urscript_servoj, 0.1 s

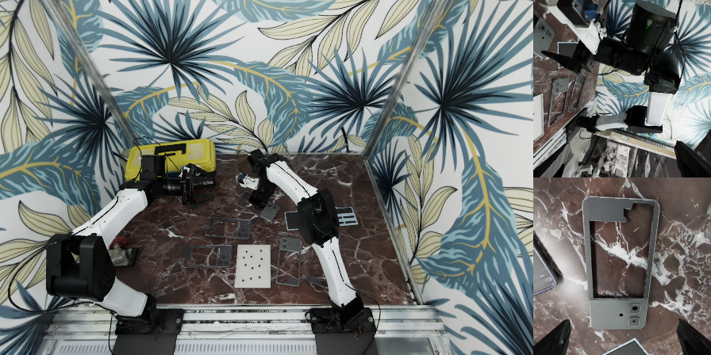R joints 30 134 122 -69 -1 -32, 421 -52 74, 10 9 -99, 88 -46 5, 93. L joints -5 90 67 -22 76 -58, 340 114 260, 9 -98 -18, 23 -16 96, 93. Camera -110 -61 878, 62 -1 -78, -1 -100 0
servoj([0.5219, 2.3339, 2.1222, -1.2119, -0.0101, -0.5656]) # right
rq_move(1) # right
servoj([-0.0789, 1.5766, 1.1777, -0.3768, 1.3183, -1.0173]) # left
rq_move(1) # left

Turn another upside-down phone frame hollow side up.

servoj([0.5128, 2.4298, 2.1778, -1.2994, 0.0230, -0.5311]) # right
rq_move(0) # right
servoj([-0.0820, 1.5760, 1.1760, -0.4597, 1.3580, -1.0368]) # left
rq_move(0) # left
